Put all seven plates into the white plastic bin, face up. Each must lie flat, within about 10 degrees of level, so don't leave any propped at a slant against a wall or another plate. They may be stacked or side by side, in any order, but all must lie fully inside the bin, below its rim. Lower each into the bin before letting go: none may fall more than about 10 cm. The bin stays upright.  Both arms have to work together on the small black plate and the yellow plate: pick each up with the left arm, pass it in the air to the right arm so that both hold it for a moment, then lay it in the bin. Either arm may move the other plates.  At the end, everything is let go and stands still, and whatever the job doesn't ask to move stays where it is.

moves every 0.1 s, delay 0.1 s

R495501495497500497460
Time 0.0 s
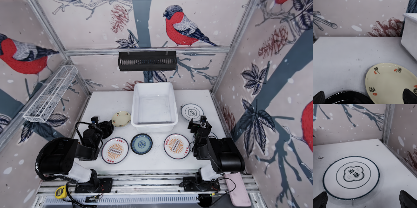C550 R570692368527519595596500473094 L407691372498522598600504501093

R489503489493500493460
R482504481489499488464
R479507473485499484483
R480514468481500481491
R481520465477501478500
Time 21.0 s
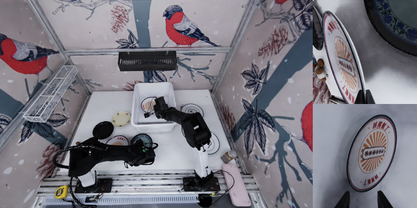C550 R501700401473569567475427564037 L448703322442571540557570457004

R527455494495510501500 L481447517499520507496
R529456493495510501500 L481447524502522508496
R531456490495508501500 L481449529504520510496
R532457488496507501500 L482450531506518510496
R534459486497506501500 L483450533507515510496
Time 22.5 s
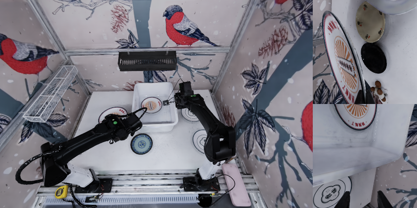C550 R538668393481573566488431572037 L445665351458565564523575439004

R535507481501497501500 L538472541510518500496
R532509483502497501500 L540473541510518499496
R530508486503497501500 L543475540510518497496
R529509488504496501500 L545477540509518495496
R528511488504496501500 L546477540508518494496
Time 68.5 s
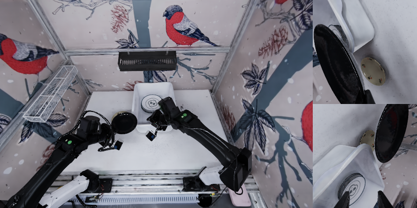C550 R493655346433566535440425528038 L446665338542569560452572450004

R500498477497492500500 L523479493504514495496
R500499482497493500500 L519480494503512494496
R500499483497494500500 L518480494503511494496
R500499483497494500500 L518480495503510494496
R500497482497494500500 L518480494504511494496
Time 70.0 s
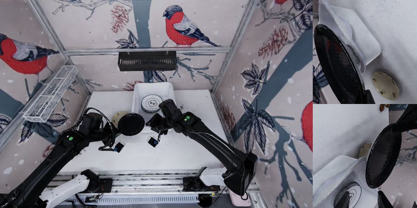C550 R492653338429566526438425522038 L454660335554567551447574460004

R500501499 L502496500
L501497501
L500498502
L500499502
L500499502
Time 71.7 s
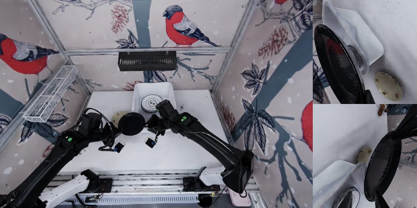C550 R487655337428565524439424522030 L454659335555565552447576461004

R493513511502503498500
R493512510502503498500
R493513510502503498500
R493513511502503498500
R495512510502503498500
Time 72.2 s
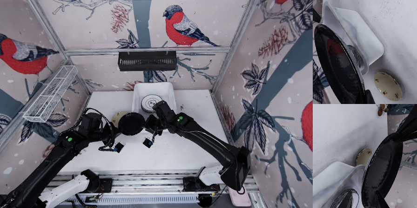C550 R484657338428565524439424521030 L454659335555565552447576461004

R497510509501502499500
R499508508501502499500
R500508508501502498500
R500509507501502498500
R500509507501502498500
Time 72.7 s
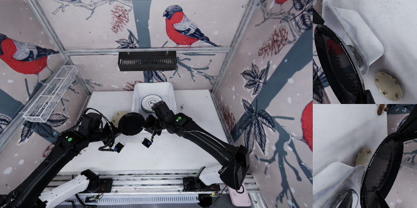C550 R484657339428564525439424521030 L454659335555565552447576461004

R500508506
R500505505
R500501503
hold
hold
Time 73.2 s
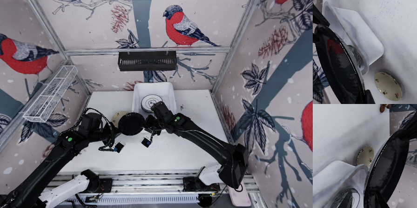C550 R483659340429565526438424521030 L454659335555565552447576461004

hold
hold
hold
R501500500500500500470
R501500500500500500470
R500500499500500500488
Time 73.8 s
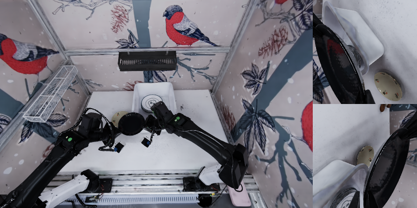C550 R483659340429565527438424521008 L454659335555565552447576461004

hold
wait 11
L500500500500500500534
L500501500500500500534
L500501500500500500524
R497493501 L499502499
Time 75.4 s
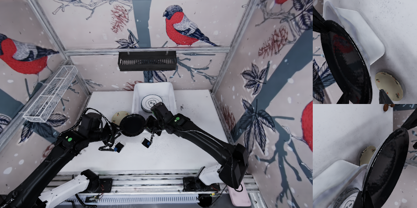C550 R485661340431568526436426523004 L455659335555564553448576462036

R496491502502499503496 L499503499
R496491502502499503496 L499503499
R501489506502499503496 L495497495
R506487510501499503496 L490492491
R510485516501500503496 L483484485
R514485520501501502496 L479478481
R513491524500503501496 L477493489497499501500
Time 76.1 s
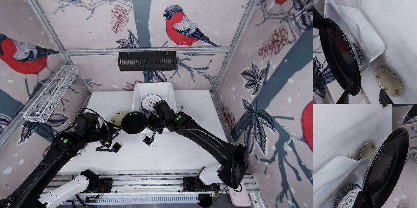C550 R487659344431566529438425524004 L451655334555563555449577462037

R510497526498505499496 L476512498495497501500
R506503530497509498496 L479531508493496502500
R504506532496511497496 L484539513494496501500
R505506535496515497496 L489542518495497501500
R507506538496518496496 L490538523497496500500
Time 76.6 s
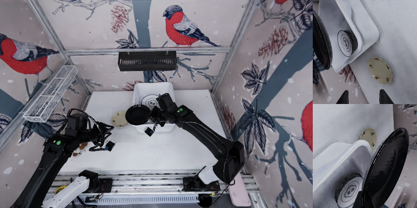C550 R490658354435567535440426531004 L441659336548565559452576456037

R508506540497520496496 L489534527499495500500
R509507540497520496496 L489532528500495500500
R509508540497521497496 L489533528501495500500
R510508541496522497496 L489533527501495499500
R510508541496523497496 L488533528502495500500
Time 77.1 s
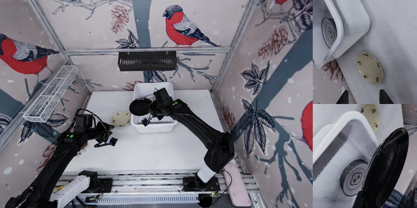C550 R492660369448571547446430547004 L435675347541569560456573447037

R509508541497523497496 L488533528501495500500
R510509540497523497496 L488533528501495500500
R511510539497523497496 L487533528502494500500
R512510540497523498496 L486534528502494500500
R513510540497523498496 L485534528502493500500
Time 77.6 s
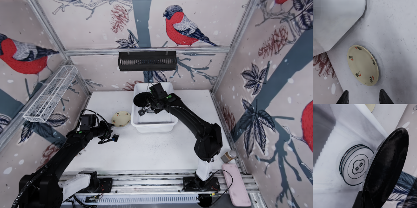C550 R492662383463574556458433561004 L430689358536569562460572443037

R513510537497523498496 L484532527502493500500
R513510533498521498496 L485528524502493501500
R512510526498518498496 L487523520502494501500
R512509521498515498496 L489519516501495501500
R511508519498513498496 L490518512500495501500
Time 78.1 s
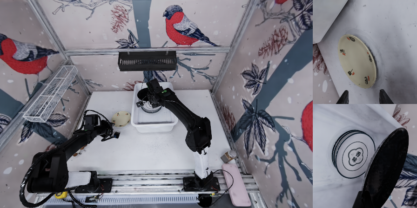C550 R493664394475575561471434569004 L426698366532569565463572442037

R510507517499511498496 L491517508499495500500
R510507514499510498496 L493516506499496500500
R509507512499509498496 L493515504499496500500
R509507511499508498496 L494516502498497500500
R508506512499507498496 L493516501498497501500
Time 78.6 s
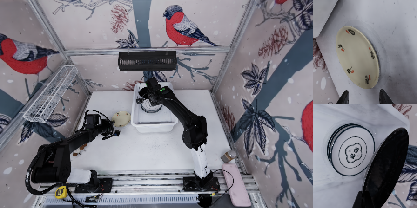C550 R494665399481576563479434572004 L424702371530567568465574442037

R508506510499506498496 L494515500497497501500
R508506510499506498496 L495514499497497500500
R508506508499506498496 L495514498497497500500
R507506507499505498496 L495512497497497500500
R507506506499504498496 L496511496497498500500
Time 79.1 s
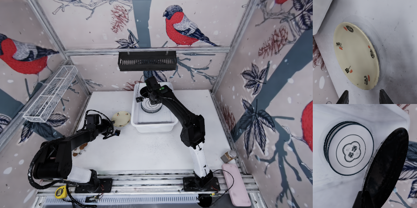C550 R494666400483576563482435574004 L423704373529567568466574442037

R507506505500503498496 L497511495497498500500
R507505505500503498496 L497511495496498500500
R507505505500503498496 L497512494496498500500
R506505504500502498496 L497510495497498500500
R503505503 L498507496
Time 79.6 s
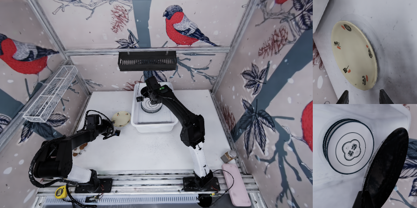C550 R496666401486576563483435574004 L422706372528568568467573440037

R501503501 L499503498
hold
hold
hold
hold
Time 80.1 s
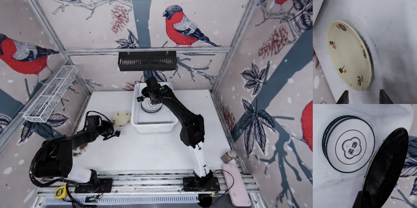C550 R496667402487576563483435574004 L422707371527569567467573440037

R498508503 L501502501500500500493
R498515506 L501505502500500500493
R498527510 L502509503499500500495
R497536513 L502511504
R497542515 L503511506
R496542515 L504510509
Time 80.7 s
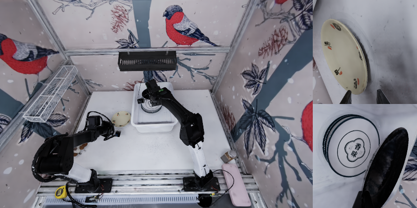C550 R496677404488577562482437576004 L422710372527570566468571438030

R496539513 L505508511
R495533511502499502496 L507505512
R495525509502499502496 L507501512503501500500
R495519508503499502496 L506497513504501500500
R496516505502498502496 L506495514504501500500
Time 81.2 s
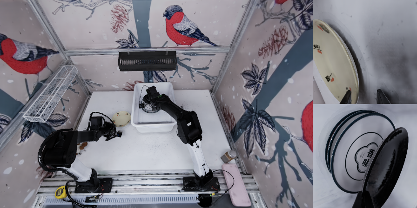C550 R496692407489578562483437576004 L423715374526571566468571437030

R497512504502498502496 L505494512503501500500
R497511503 L505495511
R498511502 L505495510
R498512502 L505496510
R498512501 L505496510
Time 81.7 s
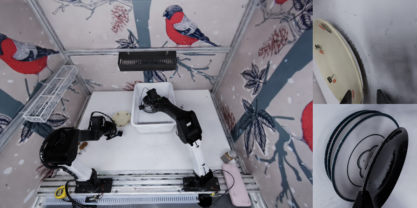C550 R496696407488577563483436575004 L423715376526570567468571438030

R498509501 L505496508
R499510501 L505497507
R499510501 L505498507
R499511500 L505498507
R499509500 L504498506
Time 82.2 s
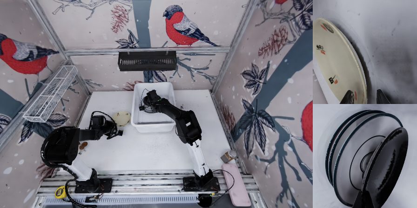C550 R496698407488576564484435575004 L423715377526569567468572438030

R499506500 L504498505
R499504500 L504498504
R499503500 L504498504
R499504500 L503498503
R499503499 L502498502
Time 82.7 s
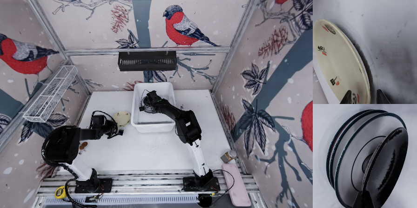C550 R496700408488576564483435574004 L424715378527569567467572439030

R499503499 L501498501
R498502499
hold
hold
hold
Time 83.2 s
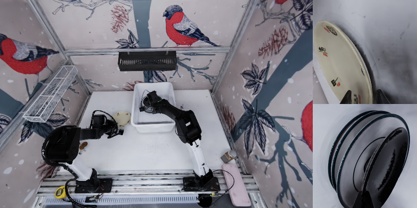C550 R495700407487577563483436575004 L425715378527569567467572439030

hold
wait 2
R500499500500500500534 L500499501501500500470
R500499500500500500534 L500499501501500500470
R500499500500500500524 L500499501501500500488
hold
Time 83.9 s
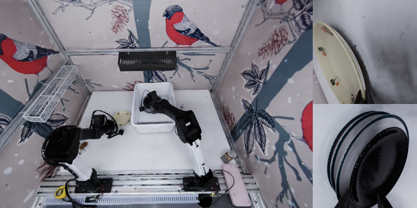C550 R495700408487576563483435574037 L425715378527569567467572439005

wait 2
R501496495 L499491501
R502491491 L499483501
R504484485 L500471501
R505476478 L500459502
R507467472500498500500 L496451501502499500496
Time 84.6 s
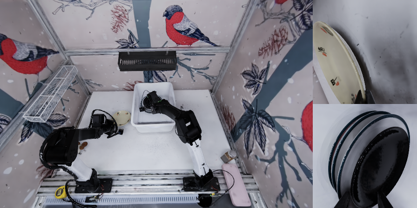C550 R496701406488577562482437575037 L424710378527570567467572438005

R506459471501496500500 L493451497501498500496
R504458468502493501500 L489456490500496500496
R502464466501490500500 L486460486500494499496
R503470463500488500500 L486460485501494498496
R502473463500486500500 L489457486503494498496
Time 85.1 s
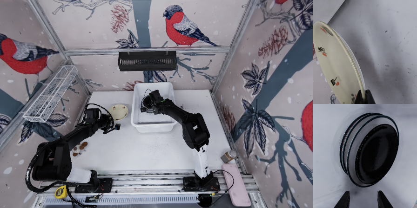C550 R499688397483576563478435572037 L422692376524567570470574440004

R502473462500485500500 L496453488505496497496
R501472462500485500500 L502451489506497497496
R500472462500485500500 L507452488506499497496
R501474461500484500500 L512454488505500498496
R501476460500484501500 L520458486504503498496
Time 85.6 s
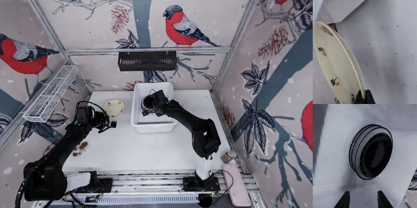C550 R501678387472575561467433567037 L422675371523561576474579444004

R502478459500483501500 L525461486502505498496
R501478459500483501500 L529467485501506499496
R502478460501483501500 L532470485500507500496
R502479460501483501500 L535476484498509501496
R503480459500483501500 L535479484498509501496
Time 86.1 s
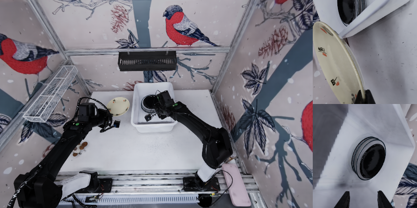C550 R502669375460572556457431558037 L436664366532561573469579448004

R503481459500483501500 L535484485497510502496
R503482458500483501500 L537490484497511502496
R503483457500483502500 L537494484497512502496
R503484458500483502500 L537497484497513502496
R503485459499483502500 L535496485498513502496
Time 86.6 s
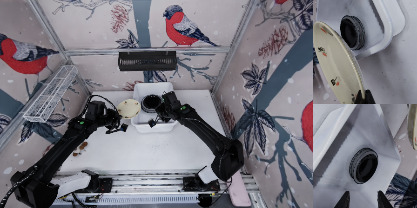C550 R503660364448569550449427546037 L452661358543565563457576451004

R503487462499485502500 L532493487499511501496
R504492467498488501500 L525492490501509501496
R504494471498489501500 L520492492502508500496
R504497475498491501500 L517492494502506500496
R504498477498492501500 L515492495502506499496
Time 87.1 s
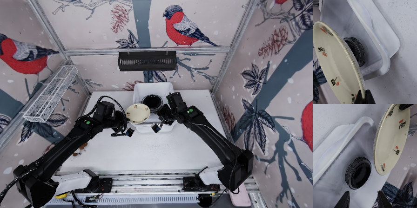C550 R503655356440567544445425538037 L462661353550567555450574455004

R504498479498493501500 L514491496502505499496
R503498481498494501500 L511491498502504499496
R503499483497495500500 L511491498503504499496
R503499484497495500500 L510491499503504499496
R503498484498496501500 L510491499503504499496
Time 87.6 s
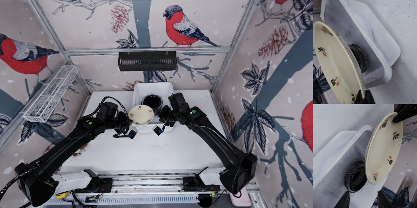C550 R504654352437567540443425534037 L467661350553567552448574458004

R503495484499496501500 L510491499503504499496
R503495486499497502500 L508491500503503499496
R503497488499497501500 L505491501503502499496
R502499490498498501500 L503491503503502499496
R502500490 L503491503503501499496
